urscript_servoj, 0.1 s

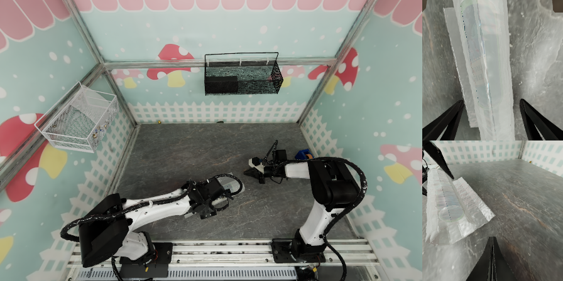R joints 2 110 48 -2 -62 -60, 339 -141 40, 16 89 -42, 98 -19 -2, 0. L joints -59 87 49 -34 -14 21, 199 62 52, 36 -13 -92, -91 -26 -32, 91. Camera -58 45 796, 63 0 -77, -1 -100 0
servoj([0.0343, 1.9232, 0.8426, -0.0274, -1.0867, -1.0405]) # right
rq_move(255) # right
servoj([-1.0218, 1.5203, 0.8611, -0.5908, -0.2389, 0.3693]) # left
rq_move(6) # left

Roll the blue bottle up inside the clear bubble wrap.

servoj([-1.0064, 1.4615, 0.8834, -0.5303, -0.2224, 0.3396]) # left
rq_move(4) # left
